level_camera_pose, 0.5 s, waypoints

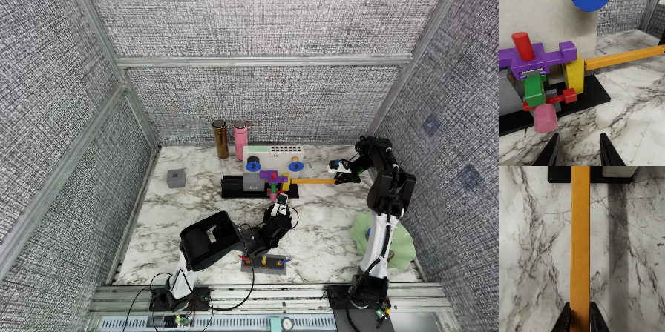R 393 814 571, -50 87 0, 1 1 100, 16. L 128 803 437, 33 30 89, 94 0 -35, 37. Camera 887, 0 78 63, 100 1 0
R598703393450587500501501600016 L532701359533530589594500465037

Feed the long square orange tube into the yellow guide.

R597703393450587500500500600000 L532701359533531589594500465038
